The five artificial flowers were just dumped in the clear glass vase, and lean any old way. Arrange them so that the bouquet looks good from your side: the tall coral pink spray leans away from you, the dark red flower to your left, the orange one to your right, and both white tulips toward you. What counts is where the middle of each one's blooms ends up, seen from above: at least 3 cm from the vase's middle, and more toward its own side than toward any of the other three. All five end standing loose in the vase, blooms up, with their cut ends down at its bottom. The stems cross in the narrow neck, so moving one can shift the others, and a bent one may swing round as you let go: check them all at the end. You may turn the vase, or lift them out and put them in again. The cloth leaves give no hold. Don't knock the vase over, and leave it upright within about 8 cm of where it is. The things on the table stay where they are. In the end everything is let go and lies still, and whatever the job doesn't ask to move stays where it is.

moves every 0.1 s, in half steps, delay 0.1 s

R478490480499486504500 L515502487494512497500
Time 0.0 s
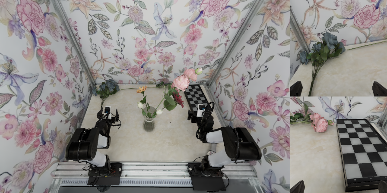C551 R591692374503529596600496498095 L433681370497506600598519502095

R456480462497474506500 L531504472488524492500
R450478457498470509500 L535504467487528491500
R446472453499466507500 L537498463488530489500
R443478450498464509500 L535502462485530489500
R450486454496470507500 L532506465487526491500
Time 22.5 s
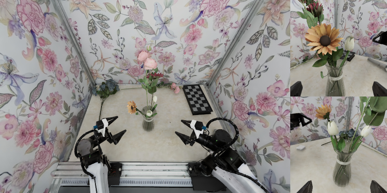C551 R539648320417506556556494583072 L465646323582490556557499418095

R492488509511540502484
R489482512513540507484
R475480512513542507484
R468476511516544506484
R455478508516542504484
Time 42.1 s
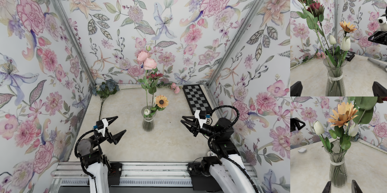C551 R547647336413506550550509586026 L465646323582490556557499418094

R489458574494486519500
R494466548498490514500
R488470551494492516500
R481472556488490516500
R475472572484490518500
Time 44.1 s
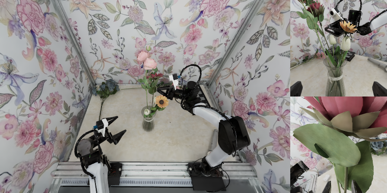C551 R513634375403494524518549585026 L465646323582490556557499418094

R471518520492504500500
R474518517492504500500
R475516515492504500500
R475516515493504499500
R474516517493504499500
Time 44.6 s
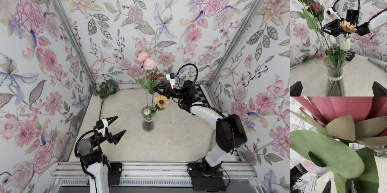C551 R509634376403494524518549585026 L465646323582490556557499418094

R478518515493504499500
R482520513493504499500
R489522512493504499500
R491520510493504499500
R491520510493504499500
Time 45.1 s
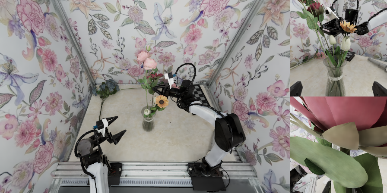C551 R507633377403494524518550585026 L465646323582490556557499418094

R491520510493504499500
R492518509494502500500
R495512506
R500504503
hold
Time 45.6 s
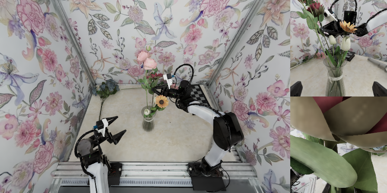C551 R506637378403495526520552583026 L465646323582490556557499418094

R500496497
R500496497
R500496497
hold
hold
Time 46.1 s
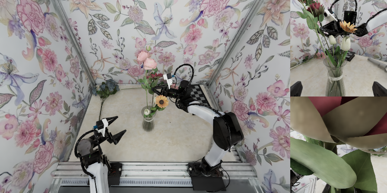C551 R506636378404495526519552583026 L465646323582490556557499418094

hold
hold
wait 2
R500502497499500499495
R500502497499500499495
R500502497499500499493
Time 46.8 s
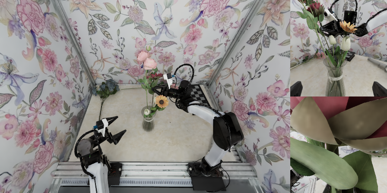C551 R506636378404494526519552583022 L465646323582490556557499418094

R501502499499500499493
R501502499499500499493
R501502499499500499493
R501502499499500499494
R501500499500500500495
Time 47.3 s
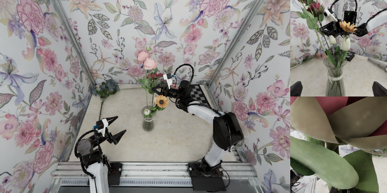C551 R506636378403495526519552583011 L465646323582490556557499418094

R501500499500500500495
R501500499500500500495
hold
hold
hold
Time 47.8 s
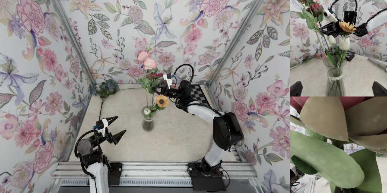C551 R506636378403495526519551584003 L465646323582490556557499418094

hold
R518474492500500506506
R535450486505500510500
R545430487502500510500
R549416494499500510500
R541402508499498507500
R533390520
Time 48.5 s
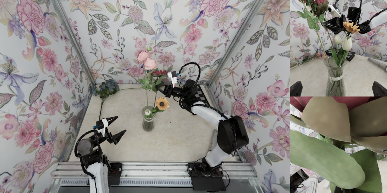C551 R512627377404491528519551584003 L465646323582490556557499418094

R522374517506498503500
R513372512510500501500
R506420508506500500500
R505462507
R503500511
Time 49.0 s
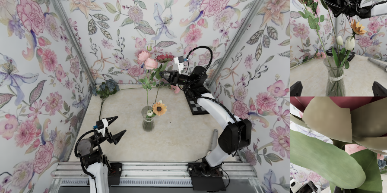C551 R515606379404487526517547586003 L465646323582490556557499418094

R503504511
R505498510
R505498510
R503498508
R502498507
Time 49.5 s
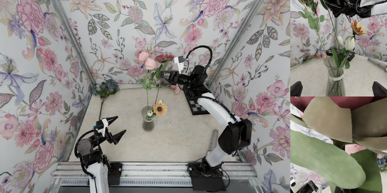C551 R515606379404488527518549585003 L465646323582490556557499418094

R500498506
R500500506
R500500506
hold
hold
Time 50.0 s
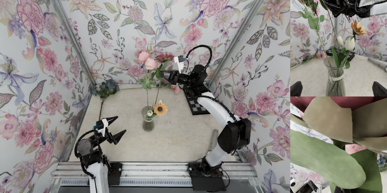C551 R515606380404488527518549585003 L465646323582490556557499418094

R501496499
R501496499
R501496499
R501496499
hold
R501496499
R490484496504512493500
R480474492505522483500
R469454477510528477500
R461442456515532475500
R461440439519534474500
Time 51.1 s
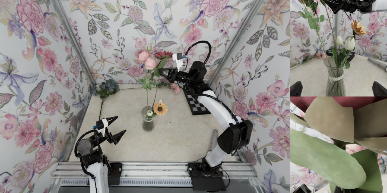C551 R511600379407493535529541586003 L465646323582490556557499418094

R463444436520536472500
R464458442519538471500
R462472449517540470500
R463490458514542470500
R466496463514544470500
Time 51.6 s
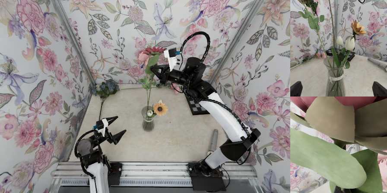C551 R500588366412497547546524586003 L465646323582490556557499418094

R468504473513544471500
R467510480510546471500
R459524495509546470500
R452540505503546467500
R448554515501546466500
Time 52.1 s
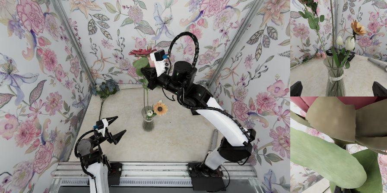C551 R490583358423502564564507576003 L465646323582490556557499418094

R450558516500546467500
R451562520500544470500
R453560522500544473500
R456564522502536483500
R457568515502528489500
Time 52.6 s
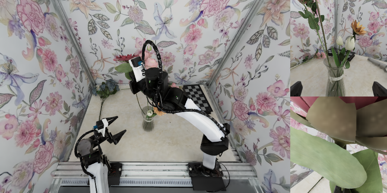C551 R477591360441510580580494560003 L465646323582490556557499418094

R478578507501518496500
R494578503503510500500
R510578498500504506500
R526546489503502514500
R536520487507502522500
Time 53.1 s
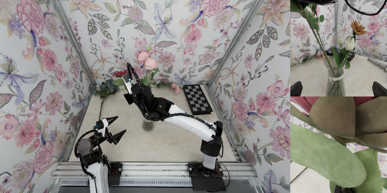C551 R474616363451521585583481553004 L465646323582490556557499418094

R536516487505500524500
R527504492505500521500
R521512495501500517500
R517514494501500514500
R521520492499500513500
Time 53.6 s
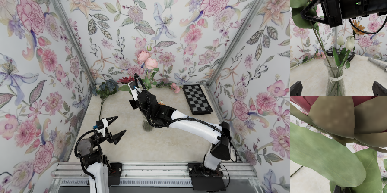C551 R479625362451518586584482551004 L465646323582490556557499418094

R518510492499500513500
R518504492499498513500
R517500491499498513500
R517500491500498511500
R514500491500500511500
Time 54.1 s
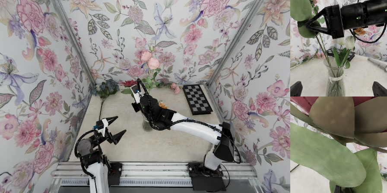C551 R481630362451518585584483551004 L465646323582490556557499418094

R514500491500500511500
R515500492499500510500
R515502492499498510500
R512502492499498507500
R512500492499500507500
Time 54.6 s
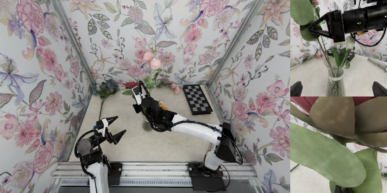C551 R482633362451517585584484552004 L465646323582490556557499418094

R510498493499500507500
R510496493499500507500
R510496493499498507500
R510494493499498507500
R510494493499500507500
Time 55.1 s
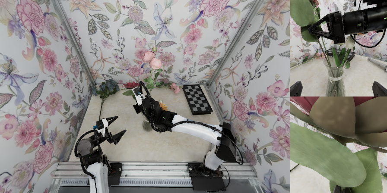C551 R483633362451517585584485552004 L465646323582490556557499418094

R507492493
R504494496
R501496496
hold
hold
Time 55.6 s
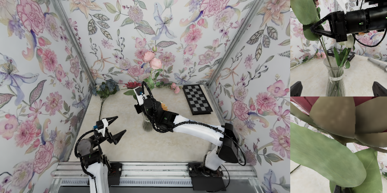C551 R484632362450516585585487552004 L465646323582490556557499418094

hold
hold
hold
R499502499500498500514
R499500499500498500513
R499500499500500497509
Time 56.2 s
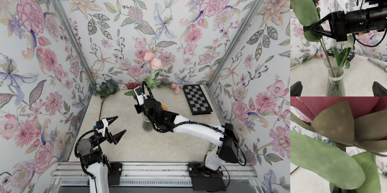C551 R484633361450516585585488551016 L465646323582490556557499418094

hold
hold
hold
R505498491500514497500
R512496478500530497500
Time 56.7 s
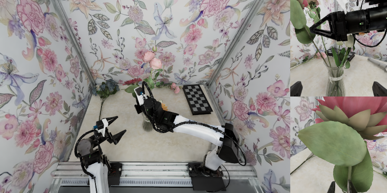C551 R484633361451516586585487551016 L465646323582490556557499418094

R518490462501536499500
R524490457500538500500
R533494449500528497500
R540488442500518497500
R545482430500508497500
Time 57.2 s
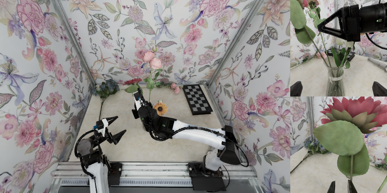C551 R484630352462515591591487540016 L465646323582490556557499418094

R549484423500500497500
R539500446
R537516447498496493500
R536526443498492490500
R533530446498492490500
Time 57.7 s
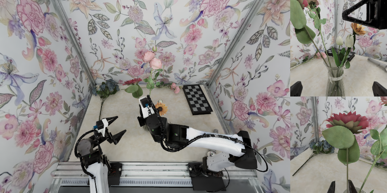C551 R491625338458513590589490544016 L465646323582490556557499418094

R540522442500488494500
R546524441498486496500
R540528447500488494500
R545532454499484499500
R551544460499482499500
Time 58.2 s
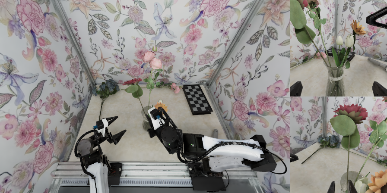C551 R501626325448513584584490554016 L465646323582490556557499418094

R554552460499478499500
R555544464499476504500
R555540472500474506500
R557544476500474506500
R559544483500472503500
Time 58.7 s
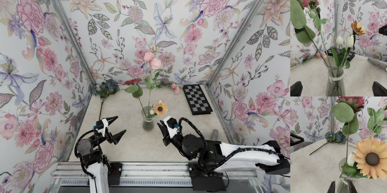C551 R514634319437512577577494564016 L465646323582490556557499418094

R561544493500474503500
R555544496501474499500
R552552499500472494500
R551558501500470492500
R528556496498472487500
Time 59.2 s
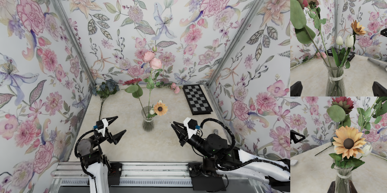C551 R532637320429504570570501571016 L465646323582490556557499418094

R515554489498470487500
R509552490497466489500
R508548494497474489500
R508542494495474490500
R497538486497468492500
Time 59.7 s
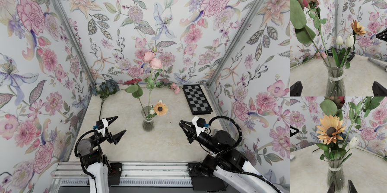C551 R541642323425503566566500575016 L465646323582490556557499418094

R508538497495476493500
R500534492495478493500
R492526488497476494500
R495526490497480494500
R503526500496486496500
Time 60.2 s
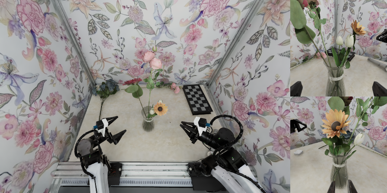C551 R544645323419505558558499581016 L465646323582490556557499418094

R503526503497488497500
R503524503497486497500
R503524506497488497500
R502518504497488497500
R496518502497490497500
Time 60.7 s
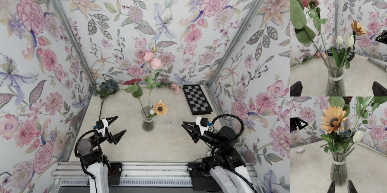C551 R546646324417504556556499583016 L465646323582490556557499418094

R494518503497492497500
R494518503497494497500
R496518507
R498518509
R500516508
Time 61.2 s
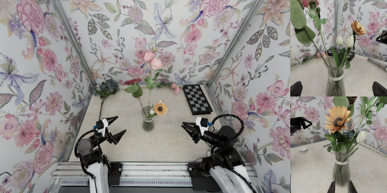C551 R545647324415505552552499585016 L465646323582490556557499418094

R500510506
R500504503
hold
hold
R493488526499504513511
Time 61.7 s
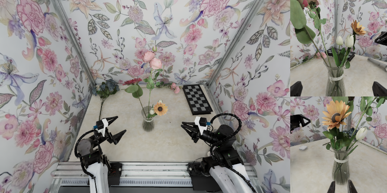C551 R545648324415506552552500585016 L465646323582490556557499418094

R487474553497506524511
R487468564496508531506
R480468572492508536500
R475466572490510540500
R478464553494508533500
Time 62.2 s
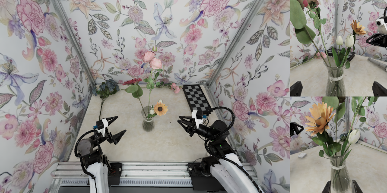C551 R541650336415500553553514584026 L465646323582490556557499418094

R474468555492508536500
R470470559489510539500
R475468545494508533500
R468484547490508529500
R462480544493508526500
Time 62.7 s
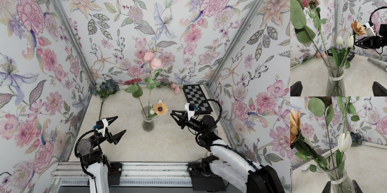C551 R534653347417496556551533579026 L465646323582490556557499418094

R465478535498506523500
R456480539499506516500
R451472536505506515500
R452466532508504512500
R455474532505506510500
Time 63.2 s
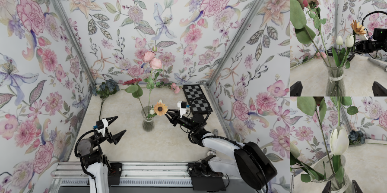C551 R523659352416496554548540578026 L465646323582490556557499418094

R462472530506506508500
R460474529506504508500
R469478525505504507500
R473478521505506507500
R477474517506506508500
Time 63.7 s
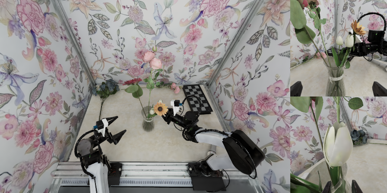C551 R517660356416496555549541577026 L465646323582490556557499418094

R477474517506504508500
R481476518505504507500
R481476518505504507500
R481474515505504507500
R479476514505504507500
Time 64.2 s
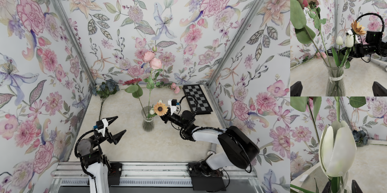C551 R513661357416496555549541577026 L465646323582490556557499418094

R486476512505504507500
R491476510505504507500
R495474509505504507500
R495474509503504506500
R493476507503502506500
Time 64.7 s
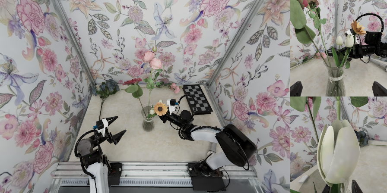C551 R512661358417495555549540577026 L465646323582490556557499418094

R493476507503502506500
R495480506
R497490503
R499496501
hold
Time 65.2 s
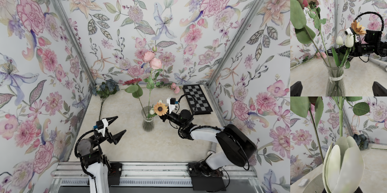C551 R511658359417493556549540578026 L465646323582490556557499418094

hold
R500498500500500500495
R500500500500500500495
R500500500500500500493
R500500500500500500493
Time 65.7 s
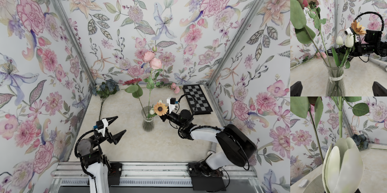C551 R511658359417493556549540577020 L465646323582490556557499418094

R500500500500500500493
R500500500500500500493
R500500500500500500494
R500500500500500500495
R500500500500500500495
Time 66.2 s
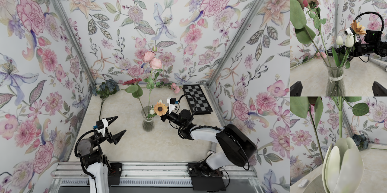C551 R511658359417493556549540577006 L465646323582490556557499418094

R500500500500500500495
hold
hold
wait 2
R509484502496498499506
R520468505490496496500
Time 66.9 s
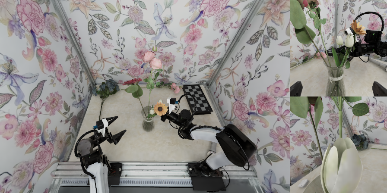C551 R511658359417493556549541577003 L465646323582490556557499418094

R530438509491496498500
R540416512493496499500
R540410515494496497500
R537418515491496495500
R535410513494498495500
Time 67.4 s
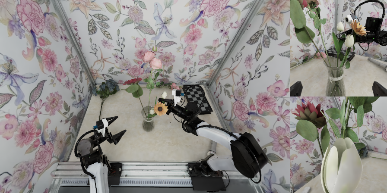C551 R517640363418490556548540578003 L465646323582490556557499418094

R533400509500500497500
R523436502
R514478497496498496500
R507514495490498493500
R506522497490498493500
